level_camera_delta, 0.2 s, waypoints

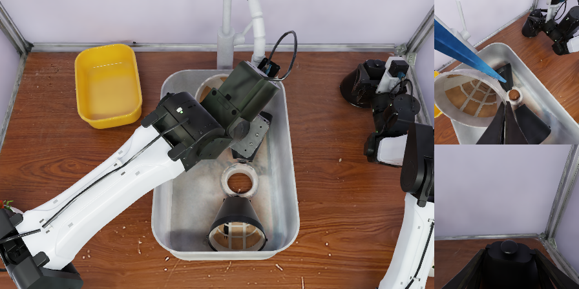R 416 752 604, 1 -3 100, 100 2 -1, 74. L 54 575 339, 30 78 54, 81 9 -58, 3. Camera 853, 1 89 45, 100 -1 0

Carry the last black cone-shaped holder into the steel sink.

R502433487503500500459 L492496500498500502497
